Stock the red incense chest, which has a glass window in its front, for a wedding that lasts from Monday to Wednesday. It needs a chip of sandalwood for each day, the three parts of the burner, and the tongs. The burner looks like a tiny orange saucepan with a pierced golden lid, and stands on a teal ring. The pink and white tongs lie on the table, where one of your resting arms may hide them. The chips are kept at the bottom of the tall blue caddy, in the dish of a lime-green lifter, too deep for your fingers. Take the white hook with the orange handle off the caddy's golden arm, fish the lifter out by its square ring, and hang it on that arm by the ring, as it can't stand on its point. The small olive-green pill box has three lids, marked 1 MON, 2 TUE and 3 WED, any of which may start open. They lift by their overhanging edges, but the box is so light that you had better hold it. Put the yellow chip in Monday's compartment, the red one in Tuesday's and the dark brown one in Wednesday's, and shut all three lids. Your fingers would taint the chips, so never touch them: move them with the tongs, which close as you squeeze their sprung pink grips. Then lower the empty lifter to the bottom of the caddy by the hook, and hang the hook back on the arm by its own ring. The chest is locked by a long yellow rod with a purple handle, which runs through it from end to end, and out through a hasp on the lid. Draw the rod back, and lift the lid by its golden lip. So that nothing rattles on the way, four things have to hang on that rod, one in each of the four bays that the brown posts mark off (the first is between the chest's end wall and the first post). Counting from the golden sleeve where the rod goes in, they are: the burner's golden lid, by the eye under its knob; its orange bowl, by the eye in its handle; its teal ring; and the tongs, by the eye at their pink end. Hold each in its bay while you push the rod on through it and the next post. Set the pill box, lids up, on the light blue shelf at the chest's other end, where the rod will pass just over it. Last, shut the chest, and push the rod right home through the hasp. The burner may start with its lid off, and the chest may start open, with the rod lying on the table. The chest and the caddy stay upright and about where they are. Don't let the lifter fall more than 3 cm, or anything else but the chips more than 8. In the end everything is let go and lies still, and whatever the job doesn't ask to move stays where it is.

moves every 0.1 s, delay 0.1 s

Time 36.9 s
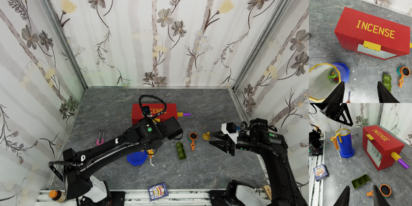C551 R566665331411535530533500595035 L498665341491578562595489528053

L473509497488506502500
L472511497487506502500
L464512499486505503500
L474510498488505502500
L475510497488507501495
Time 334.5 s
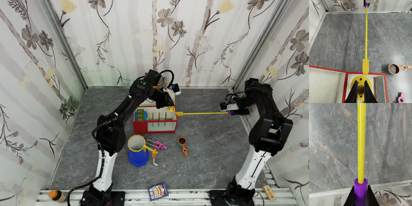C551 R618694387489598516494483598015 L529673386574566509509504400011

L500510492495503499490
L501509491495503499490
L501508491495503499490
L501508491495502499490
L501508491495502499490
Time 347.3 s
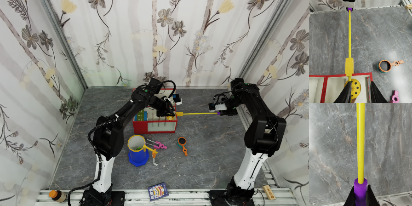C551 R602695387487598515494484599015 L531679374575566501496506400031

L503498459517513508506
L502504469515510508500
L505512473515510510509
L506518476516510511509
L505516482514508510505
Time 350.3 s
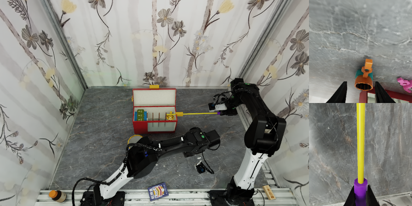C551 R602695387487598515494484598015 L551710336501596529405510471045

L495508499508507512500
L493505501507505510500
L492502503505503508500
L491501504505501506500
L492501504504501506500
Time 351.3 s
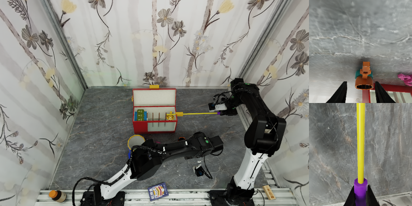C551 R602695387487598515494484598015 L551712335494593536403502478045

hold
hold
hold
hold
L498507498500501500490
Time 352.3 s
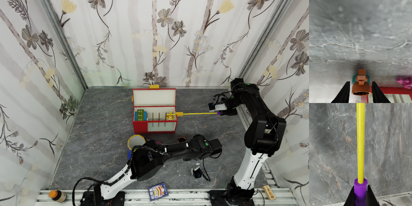C551 R602695387487598515494484598015 L549716334491593536402499478036

L500509499
L501507500
L501508500
L500510500
L499511500
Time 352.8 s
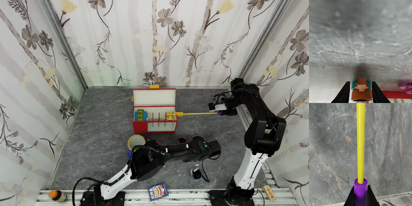C551 R602695387487598515494484598015 L549719334491593536402499479036

L500508500
L499507500
L498505500
L498506500
L497505500
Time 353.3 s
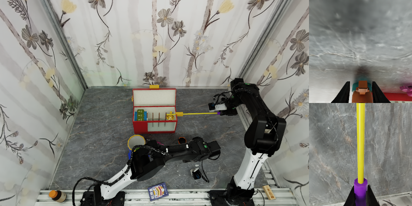C551 R602695387487598515494484599015 L550720334492593537402500479036

L497505500
L498504499
hold
hold
L500499501500500500470
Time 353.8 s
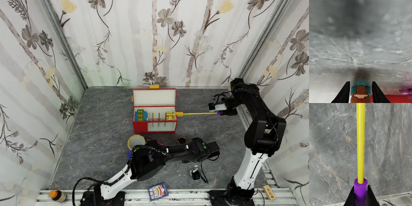C551 R602695387487598515494484599015 L549722334492593537402500479036

L500499500500500500470
L500499500500500500485
L500499500500500500494
L500499500500500500494
L500499500500500500494
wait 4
L499489500
L499479500
L499470501498499497490
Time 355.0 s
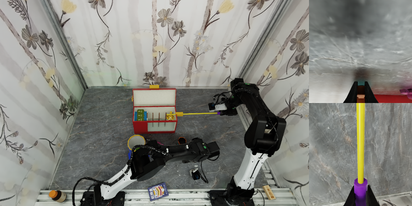C551 R602695387488598515494484598015 L549722334491593536402499479013

L500461502496497492490
L500461503493495485490
L499459503490492479490
L498461506488490475490
L500467506487489473490
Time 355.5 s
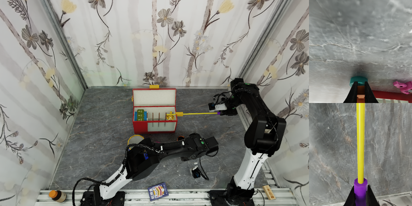C551 R602695387488598515494484598015 L547714334498595530403505475013

L503471504486489472490
L506472502486489472490
L508468503486489470490
L509464504487489469490
L507459505487489469490
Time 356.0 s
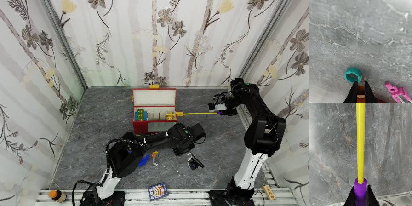C551 R602695387488598515494484598015 L542708335517597515412522459013

L507455505487489469490
L504449505487489468490
L501445505486489468490
L498440506486490468490
L498437506487490468490
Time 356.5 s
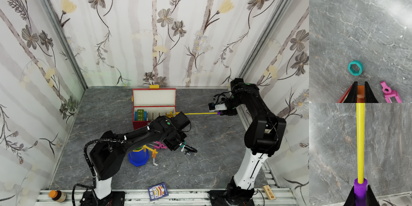C551 R602695387488598515494484598015 L537696338542590506429537441012

L497437505487491469490
L496437503487491469490
L496437503486491469490
L494437503486491469490
L494437506486492469490
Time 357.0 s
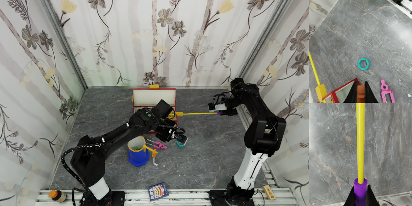C551 R602695387488598515494484598015 L531680342565576502452543424012

L493437509487492469490
L493440515486492471490
L492444520485491472490
L493451527484492476490
L494455533485493478490
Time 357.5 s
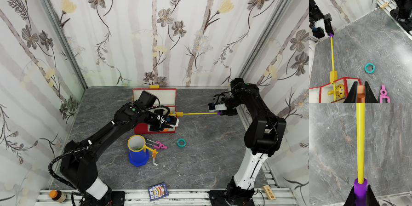C551 R602695387488598515494484598015 L524667349581558504479536409012

L498460530489496482490
L501469534489497485490
L501476536489498487490
L499479541488497488490
L498481528491499490490
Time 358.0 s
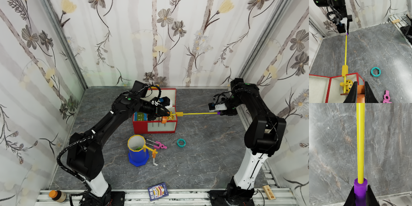C551 R602695387488598515494484598015 L521662364587549505495520402012

L498482525491499491490
L499481522491500491490
L499480526492500491490
L497484524492499492490
L497485518493500493490
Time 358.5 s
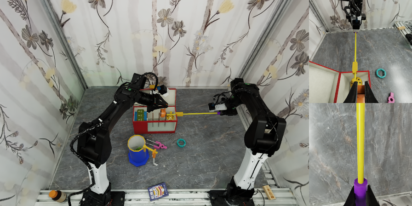C551 R602695387488598515494484598015 L520662376588547505502507400012

L499483511495501493490
L500485506498502492490
L501488503499503492490
L501491503500503492490
L501494504500503493490
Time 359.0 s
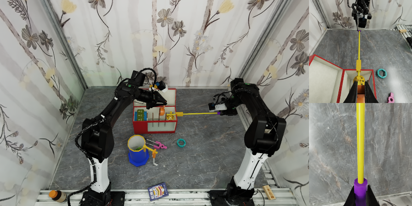C551 R602695387488598515494484598015 L519663380588547504505500400012

L501496504501503493490
L501497505501503493490
L501495504501503493490
L501493503502503493490
L501491502502503493490
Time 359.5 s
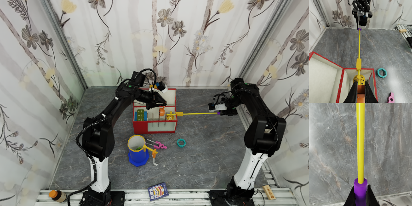C551 R602695387488598515494484598015 L518665381588547504505498400012

L501490502502503492490
L501489502502503492490
L501489502502503493490
L501489501502502494490
L502492500501502495490
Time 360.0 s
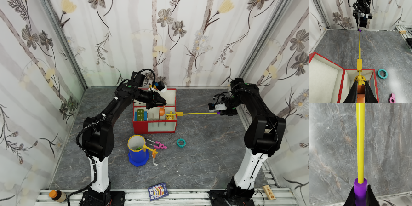C551 R602695387488598515494484598015 L518665382589545504505499400012

L502494499501502497490
L501497499
hold
hold
hold
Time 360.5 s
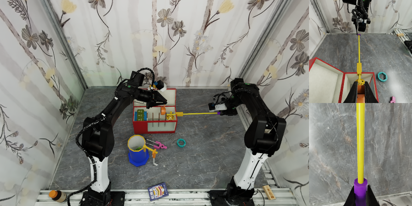C551 R602695387488598515494484598015 L519663382591541502503500400012

hold
L500502502
L501504503500499500490
L501507504
L501509504
L501515503
L501520503
L500526503
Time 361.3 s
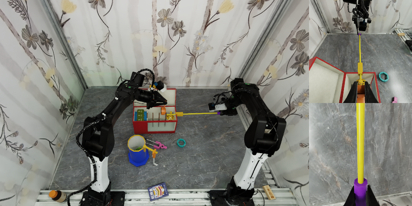C551 R602695387488598515494484598015 L519665382591541503503500400013

L501530503
L500532503
L501532503
L501522504
L501519504
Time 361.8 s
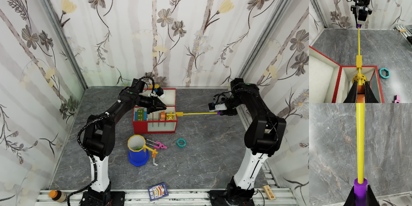C551 R602695387488598515494484598015 L519676382591541502503498400013

L501516504503498500490
L500518503
L500516502
L500513503
L500512504
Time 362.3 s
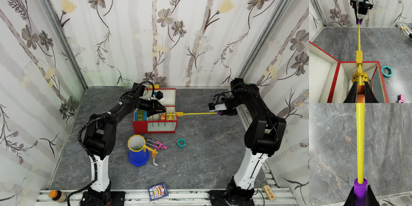C551 R602695387488598515494484598015 L519682382591540502503499400013

L500513503
L500514503
L500515502
L500515502
L500512502
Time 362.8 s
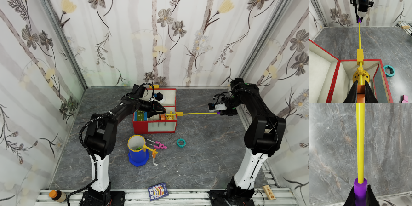C551 R602695387488598515494484598015 L519684383592540503503500400013

L499509502
L499507502
L499506501
L499506501
L499507501
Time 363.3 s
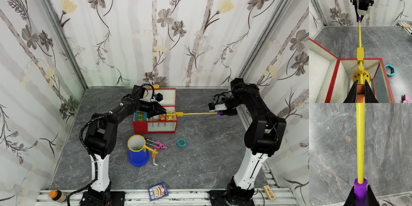C551 R602695387488598515494484598015 L519686383592540503503501400013

L499506501
L500504502
L500502502
hold
hold
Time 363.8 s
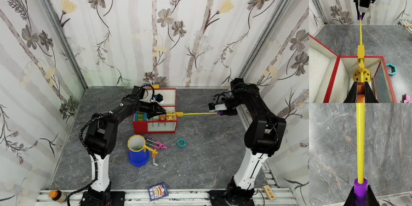C551 R602695387488598515494484598015 L519687383591541504504500400013

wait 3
R498499499
R496499497500501500490
R493499497
R490499496
R487498497
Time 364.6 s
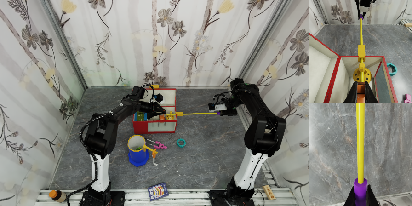C551 R602695387488598515495484599015 L519687383591541504505500400013

R485498498
R484499499
R484499498
R488499498
R488499498
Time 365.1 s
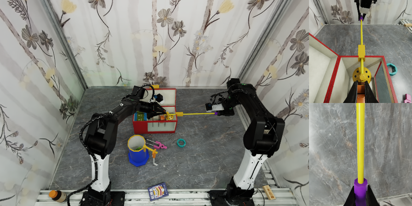C551 R598695386488598515495484599015 L519687383591541504505500400013

R487499499
R486500499
R486500499
R487500499
R488499499
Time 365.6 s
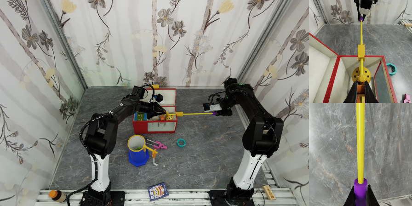C551 R595695386488598515495484599015 L519687383591541504505500400013

R490499499
R492500499
R494499499
R494500499
R494499499
R494499499
R495499499
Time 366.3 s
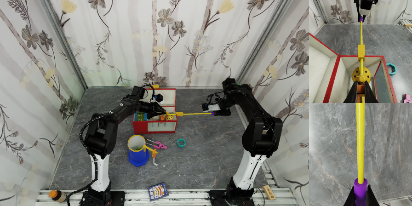C551 R593695386489598515495484599015 L519687383591541504505500400013

R497500499
hold
hold
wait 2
L500499500500500500520
L500499500500500500520
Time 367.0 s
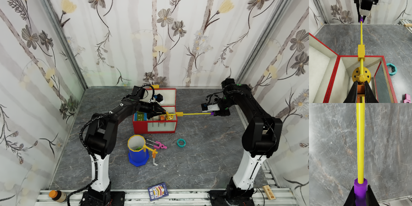C551 R592695386489598516495484599015 L519687383591541504505500400014

L500500500500500500516
hold
hold
hold
hold
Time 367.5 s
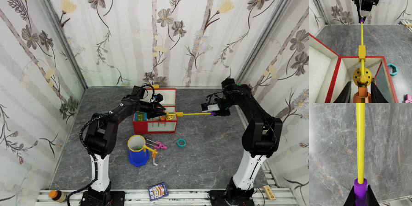C551 R592695386489598516495483599015 L519687383591541505505501400031

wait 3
L500489499
L500477498
L507470492502503504500
L514468484506506507500
L523475473510509512508
L529483464512511516508
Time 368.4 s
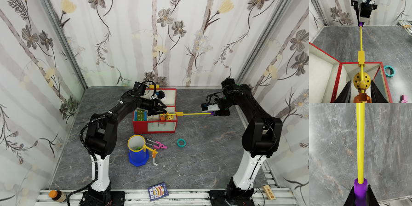C551 R592695386489598516495483599015 L522681382590544502502502400033

L519488470511508514500
L515488473513507515505
L513488475515508516500
L514488478517509518506
L515489477518511519500
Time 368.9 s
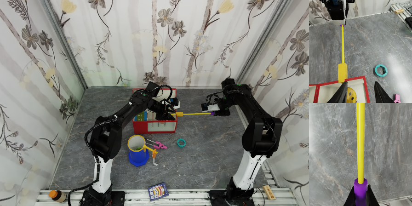C551 R592695386489598516495483599015 L532680371580559496486511402044

L511497481518512520505
L504507486516511522500
L500516490515511523500
L499522491514511524500
L498522491514511525505
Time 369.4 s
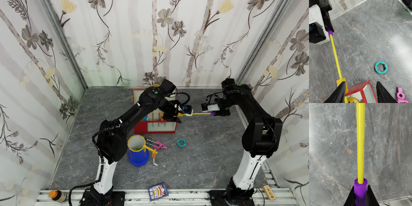C551 R592695386489598516495483599015 L540676364566575498467527410050

L498520492515512524505
L497520492516512524505
L495522493515512524500
L495525494515512524505
L495527495515512524500
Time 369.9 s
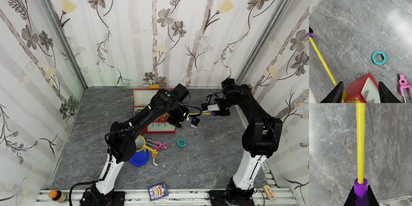C551 R592695386488598516495483599015 L543682360546589503446531422057

L494532495515512524505
L494534496515513524500
L495535497515513524500
L494538498515513524500
L494539498515513524509
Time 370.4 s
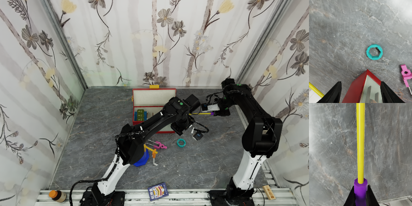C551 R592695386488598516495484599015 L545693357524596511426526438063

L493538498515513524509
L494537498514512523505
L494535500513511521500
L493530501511509519500
L492520503509506514500
